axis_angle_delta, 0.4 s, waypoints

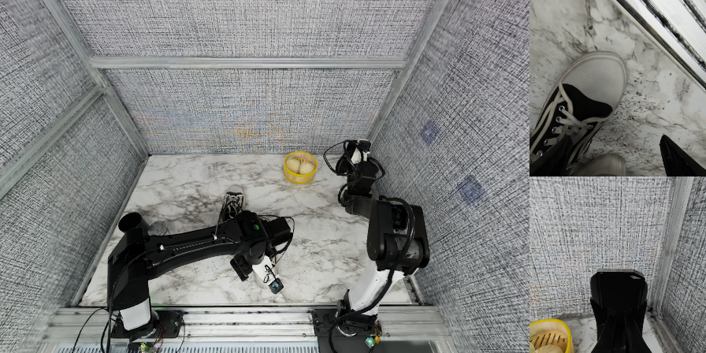R 531 -402 240, 98 -18 4, -18 -98 0, 7. L 148 -24 105, -1 1 -100, -61 79 1, 80. Camera -59 -53 800, 64 -1 -77, -1 -100 0

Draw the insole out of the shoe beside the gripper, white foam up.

right position: 4.9 -3.2 0.4; rotation: -0.16 -0.99 0.05 13.9; gripper: 0.0
left position: 1.2 2.0 0.7; rotation: 0.03 0.00 1.00 15.0; gripper: 7.9
